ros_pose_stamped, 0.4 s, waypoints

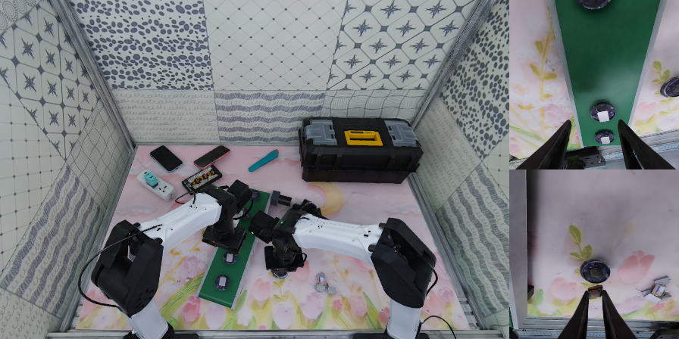R 200 -24 50, -1 0 -100, 7 -100 0, 16. L 252 140 86, -1 1 -100, -35 -94 0, 61. Camera -111 59 887, 64 0 -77, 0 -100 0
right_pose: {position: {x: 0.1998, y: -0.0239, z: 0.0503}, orientation: {x: 0.999, y: 0.035, z: -0.004, w: 0.001}}
right_gripper: {position: 0.0158}
left_pose: {position: {x: 0.2525, y: 0.1402, z: 0.0861}, orientation: {x: -0.984, y: 0.178, z: 0.004, w: 0.002}}
left_gripper: {position: 0.0608}

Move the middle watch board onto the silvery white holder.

right_pose: {position: {x: 0.2044, y: -0.0259, z: 0.0358}, orientation: {x: 0.999, y: 0.036, z: -0.003, w: -0.001}}
right_gripper: {position: 0.0113}
left_pose: {position: {x: 0.2523, y: 0.1399, z: 0.0861}, orientation: {x: -0.984, y: 0.178, z: 0.004, w: 0.001}}
left_gripper: {position: 0.0597}
